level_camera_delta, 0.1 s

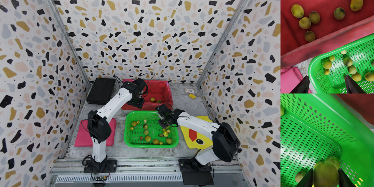R 192 799 389, 0 94 34, 84 -19 51, 39. L -11 687 465, 11 97 22, 93 -2 -37, 60. Camera 891, 1 77 64, 100 -2 0

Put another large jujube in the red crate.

R501454494503502503496 L500506472494499503501
